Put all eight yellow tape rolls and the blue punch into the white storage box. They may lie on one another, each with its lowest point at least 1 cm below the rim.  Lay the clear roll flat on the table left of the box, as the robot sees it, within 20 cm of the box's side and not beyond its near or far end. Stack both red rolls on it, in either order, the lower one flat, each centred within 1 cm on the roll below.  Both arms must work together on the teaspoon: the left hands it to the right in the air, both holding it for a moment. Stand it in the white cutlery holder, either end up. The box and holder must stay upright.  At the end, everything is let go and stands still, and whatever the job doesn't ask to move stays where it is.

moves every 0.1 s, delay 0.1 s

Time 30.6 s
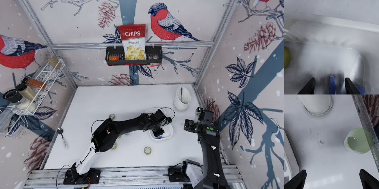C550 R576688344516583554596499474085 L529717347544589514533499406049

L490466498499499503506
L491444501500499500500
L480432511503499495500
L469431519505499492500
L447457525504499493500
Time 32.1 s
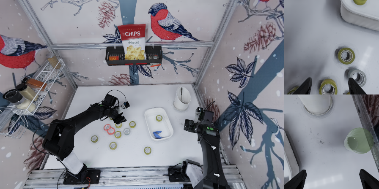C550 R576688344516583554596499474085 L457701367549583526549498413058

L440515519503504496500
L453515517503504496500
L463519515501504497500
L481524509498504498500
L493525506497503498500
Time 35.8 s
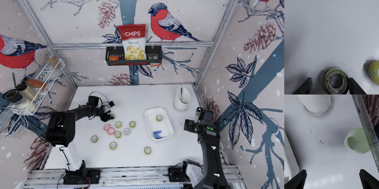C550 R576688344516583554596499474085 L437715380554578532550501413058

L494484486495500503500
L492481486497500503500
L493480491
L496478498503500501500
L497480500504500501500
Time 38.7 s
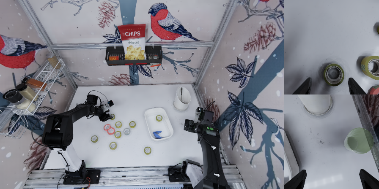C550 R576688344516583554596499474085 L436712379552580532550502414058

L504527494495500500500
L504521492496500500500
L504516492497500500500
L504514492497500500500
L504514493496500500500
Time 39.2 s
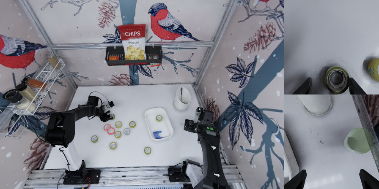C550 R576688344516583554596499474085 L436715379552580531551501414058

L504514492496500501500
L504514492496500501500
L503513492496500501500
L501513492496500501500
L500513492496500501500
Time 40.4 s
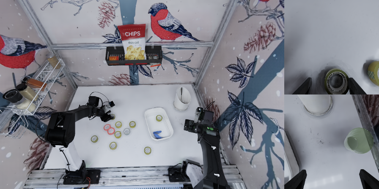C550 R576688344516583554596499474085 L437715379553578532551501414058

L494486487496500502500
L494486491
L495484496
L496482501504501502500
L496482503505501501500
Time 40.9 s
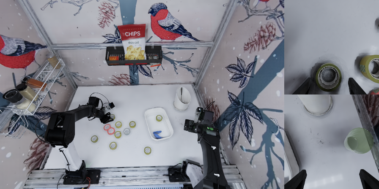C550 R576688344516583554596499474085 L437716375552581525551494414058

L496482504505501501500
L497482504505501501500
L498484504505501501500
L499489504503501501500
L499495503
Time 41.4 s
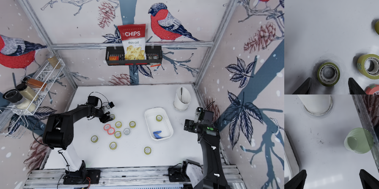C550 R576688344516583554596499474085 L436712375552581528550498413058

L500498503
L500499503
L500500503
hold
hold
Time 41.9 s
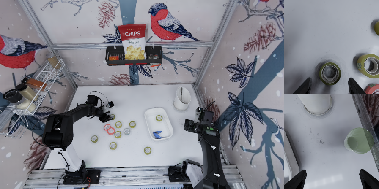C550 R576688344516583554596499474085 L436712375552581528549498413058

hold
L500502500
L500502500
L500502500
L500502499
L500503499
L500503499
L500503499
L500503499
L500502499
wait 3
L500501500500499499517
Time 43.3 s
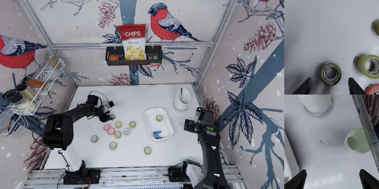C550 R576688344516583554596499474085 L436712376552581528549498413058

L500501499500499499517
L500501500500500500509
hold
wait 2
L501506502501499499500
L502510505502499499500
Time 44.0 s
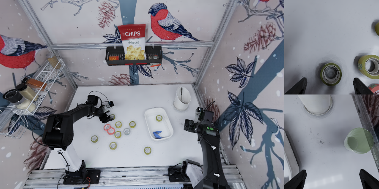C550 R576688344516583554596499474085 L436712376552581528549499413074

L503516504
L505518504
L505514502500500500500
L504510502
L503504502
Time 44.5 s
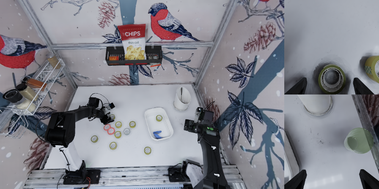C550 R576688344516583554596499474085 L436718376552581529551498414074

L503501501
L502500500
L502501499
L502501499
L502501499
L502500499
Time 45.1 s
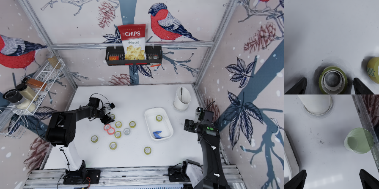C550 R576688344516583554596499474085 L437719377552580529551499414074

hold
hold
hold
hold
L500500500499500500460
L500500500500500500460
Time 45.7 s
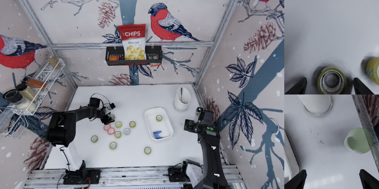C550 R576688344516583554596499474085 L437719377551581529551499414056

L500499500500500500472
L500499500500500500487
L500500500499500500487
L500500500499500500487
L499493496498499500490
L497486493496498500490
L514472491497496501490
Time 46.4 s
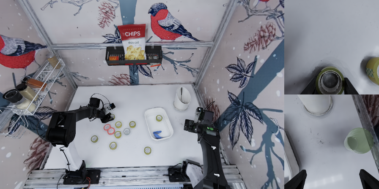C550 R576688344516583554596499474085 L437719376551581528551498414041

L532459490498495501490
L555452492502496501490
L568451495504495500490
L571459495503494500490
L571465494502493500490
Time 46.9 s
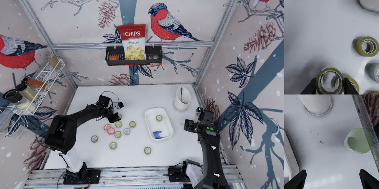C550 R576688344516583554596499474085 L460707370550583526550497413041

L569466494501493501490
L570467495501493501490
L569472494500493501490
L568480492498493502490
L568482491498494503490
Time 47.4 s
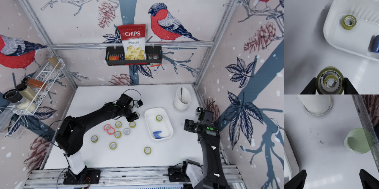C550 R576688344516583554596499474085 L492695365550582527549499413041

L569479492499494502490
L573483495501495500490
L574488496503496498490
L563513500503496497490
L551534502503497496490
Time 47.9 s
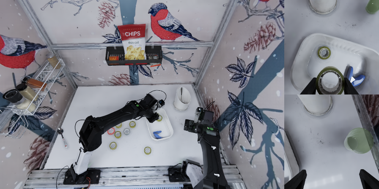C550 R576688344516583554596499474085 L526690360553580528548499412041

L528551505502497498490
L517553509503497497490
L506546510504497497490
L503539510504498498490
L503525510503498498490
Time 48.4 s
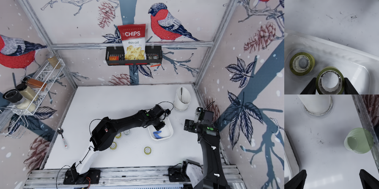C550 R576688344516583554596499474085 L531712357550583525548498412041

L502517509503498498490
L502508508503498498490
L501504508503499498490
L502501509503499498490
L501501508503499499490
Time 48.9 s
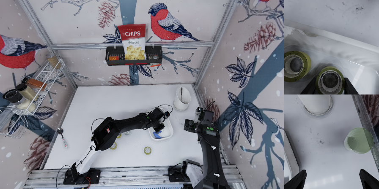C550 R576688344516583554596499474085 L531717357550582526549498413041

L501502506
L500502506
L500502506
L500502504
L499502503
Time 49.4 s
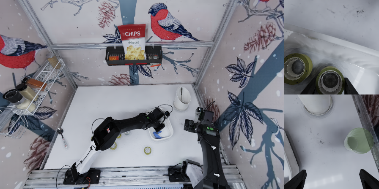C550 R576688344516583554596499474085 L532717358551581528549499413041

L499501502
hold
hold
hold
L499500501499500500532
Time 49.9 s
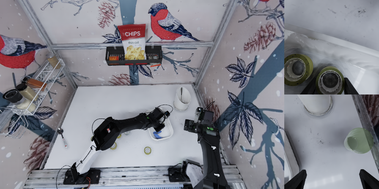C550 R576688344516583554596499474085 L532717359551581528549499413041

L499499500499500500532
L495494497498500502523
L492488494497499504500
L487463493497497504500
L485436495498495502500
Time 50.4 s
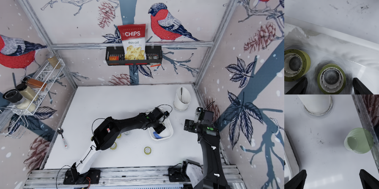C550 R576688344516583554596499474085 L529719358547584526550499413072

L472417495501493498500
L459407495503491494500
L437427490503489494500
L422458486501488496500
L414488481499487500500
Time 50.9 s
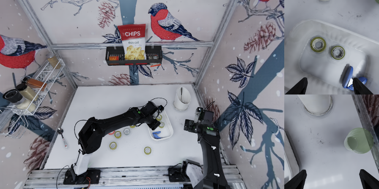C550 R576688344516583554596499474085 L511696354545583531558499418072

L416499481498487500500
L419497481499487499500
L421492482500487498500
L422491482501488498500
L423494480500489498500
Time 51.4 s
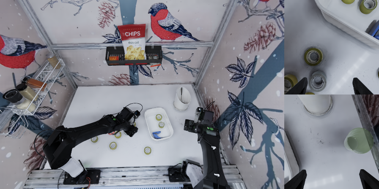C550 R576688344516583554596499474085 L473701345534588533571499430072

L423498477499491499500
L422501474498493500500
L424503472497496500500
L426505470497499499500
L430506472498501499500
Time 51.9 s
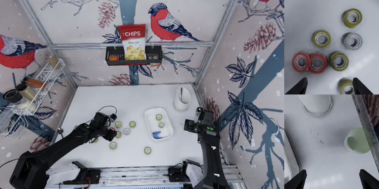C550 R576688344516583554596499474085 L442703339527588539582500443072

L435506473499503499500
L447507479500503499500
L457508484501504499500
L477510488500504498500
L491510491499504498500
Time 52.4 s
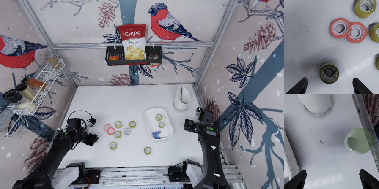C550 R576688344516583554596499474085 L411707333520589542589501454072

L503506494499505497500
L507501497501504497500
L507497499502503497500
L507496500502502497500
L507495500502502497500
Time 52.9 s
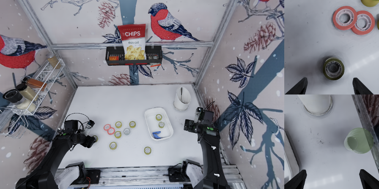C550 R576688344516583554596499474085 L410710331521590539587500452072

L507495500502502496500
L506495499502502497500
L504497499501502498500
L502499499
L501501498
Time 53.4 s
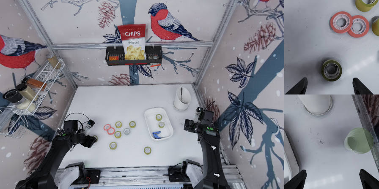C550 R576688344516583554596499474085 L412708332524588541587499450072

L500501498
L500501498
hold
hold
hold
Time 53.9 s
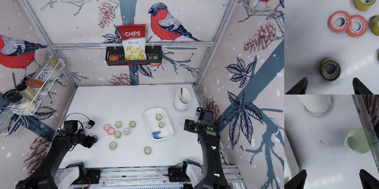C550 R576688344516583554596499474085 L412709331525588540586499449072

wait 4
L499505507503499501500
L498511512505499501500
L499520513505499501500
L500525511503498501500
L501521507502499500500
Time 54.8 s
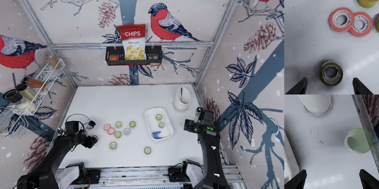C550 R576688344516583554596499474085 L412715332525588539586498450072

L501515504501499500500
L500507504
L500503504
L500501503
L500502502
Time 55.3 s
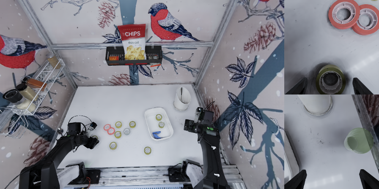C550 R576688344516583554596499474085 L413718333525588539586498449072

L500502501
L500502501
L500502500
hold
hold
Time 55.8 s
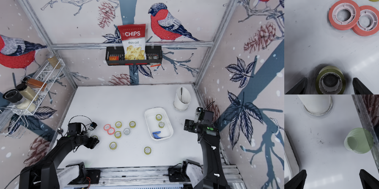C550 R576688344516583554596499474085 L413718333525588540587498450072

hold
hold
hold
hold
L500500500500500500460
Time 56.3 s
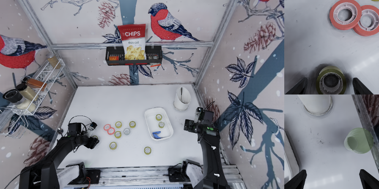C550 R576688344516583554596499474085 L413718333525588540587498450072

L500500500500500500460
L500500500500500500475
L500500500500500500486
L500500500500500500486
L500500500500500500486
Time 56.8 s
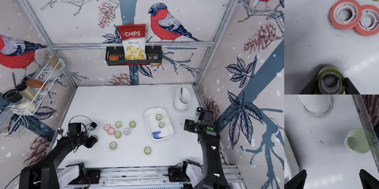C550 R576688344516583554596499474085 L413718333524588540587498451044

L499494495497498500490
L498488490495495500490
L515475497497494501490
L532463509500494502490
L555461520503497501490
L565466525503496500490
L570476523501497499490
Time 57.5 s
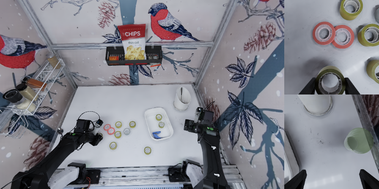C550 R576688344516583554596499474085 L430708335526588539584500445044

L572479524501497499490
L573478526502499499490
L575476528503500499490
L576477527503501499490
L575479525502503500490
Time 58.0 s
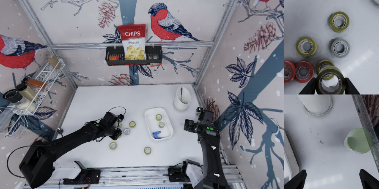C550 R576688344516583554596499474085 L462703341529590534578499437044

L574481522501504501490
L572482520500504502490
L570484518499504503490
L568486517498505504490
L568488517498505504490
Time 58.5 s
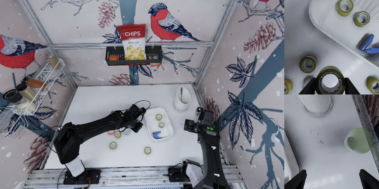C550 R576688344516583554596499474085 L493697349533589532572498430044

L568490517499505504490
L569501518500504502490
L570511519501504501490
L552531516502503500490
L536544513502502500490
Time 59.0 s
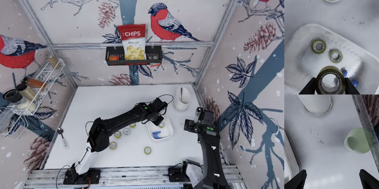C550 R576688344516583554596499474085 L529696359539587531565498424044

L512548506
L506541507501500501490
L500532505501500501490
L500524504501500502490
L500516504
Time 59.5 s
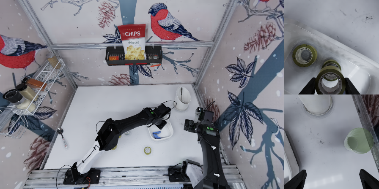C550 R576688344516583554596499474085 L530711358536589528564498423044

L501510505
L500508504
L500508504
L499509504
L499509504
L499508503
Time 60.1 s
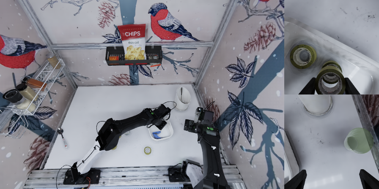C550 R576688344516583554596499474085 L531712358536589529564499423044

L499505503
L499501502
L500499502
hold
hold
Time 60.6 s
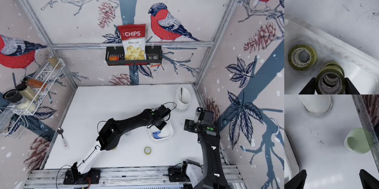C550 R576688344516583554596499474085 L530713359535589529564500423044

R500500500500500500479 L500498500500500499514
R500500500500500500479 L500498500500500499512
R493503494498500499488 L497493498499499501510
R487506488496500499500 L493487495497499503500
R465511477494494499500 L485466496498497502500
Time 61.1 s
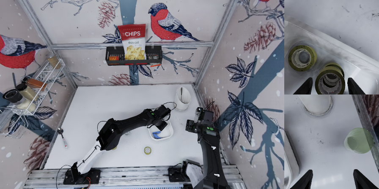C550 R575688344516583554597498474065 L530713359535589529564500423055

R448517468492488499500 L480446498499496500500
R434520463490480499500 L460442496500493498500
R431521463489477498500 L444435496501491495500
R430521464489474498500 L424446495501488495500
R430520466489473498500 L419461497501487494500
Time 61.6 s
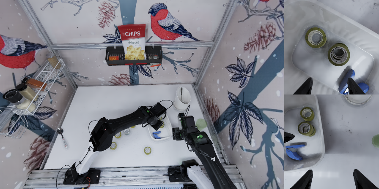C550 R548691333499585553600496508065 L517703355530591528567500426055

R430520467489473499500 L418480494500487496500
R428519469490474499500 L419491491498487498500
R428519472492476500500 L422492490498487498500
R426515476495479502500 L422490489498487498500
R437515485498485503500 L422489488498487497500
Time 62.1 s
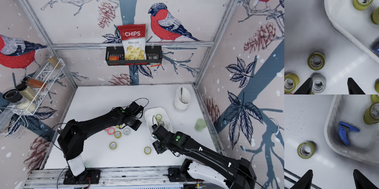C550 R516703315484594531583495556065 L478700351521593530580501440055

R446516490500490504500 L422491486498488497500
R468516496500496503500 L422493485497490498500
R485516499499500501500 L423496483496491499500
R495509501 L423497482496493499500
R500507499 L423500478495494500500
